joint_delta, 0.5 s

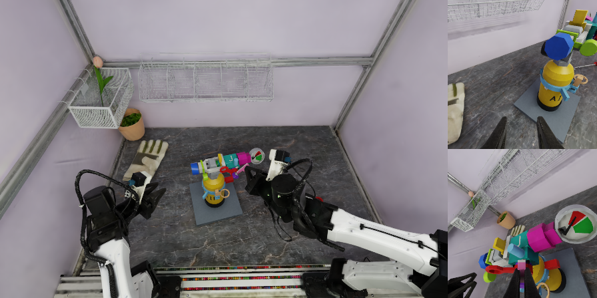R joints 59 68 51 2 29 48, 275 -20 305, 86 46 -23, 21 -73 -65, 7. L joints 29 44 31 -23 59 32, 255 272 231, 76 -58 -29, -61 -79 -1, 30. Camera -110 67 878, 63 -2 -77, -2 -100 0

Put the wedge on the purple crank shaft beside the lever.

R509509490519510495493 L500500500500500500501
